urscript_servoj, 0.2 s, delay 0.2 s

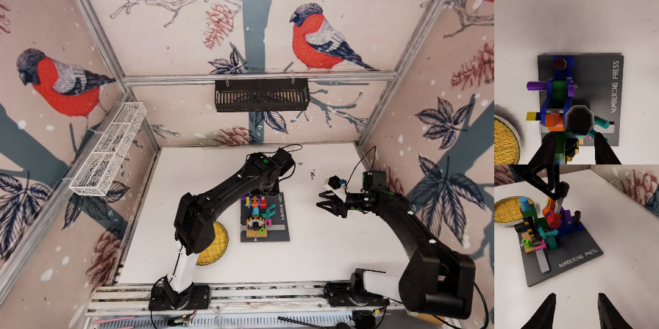R joints -9 72 48 -39 -55 -59, 282 -209 181, 37 77 -52, 90 -44 -1, 37. L joints -48 117 114 -74 -14 -46, 326 5 178, 31 0 -95, 0 -100 -1, 36. Camera -119 63 883, 64 0 -77, -2 -100 -1
servoj([-0.1528, 1.2605, 0.8293, -0.6748, -0.9570, -1.0289]) # right
rq_move(150) # right
servoj([-0.8396, 2.0464, 1.9840, -1.2894, -0.2366, -0.8008]) # left
rq_move(152) # left

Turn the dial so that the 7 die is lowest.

rq_move(152) # right
servoj([-0.8420, 2.0263, 2.0002, -1.2958, -0.2346, -0.8125]) # left
rq_move(151) # left
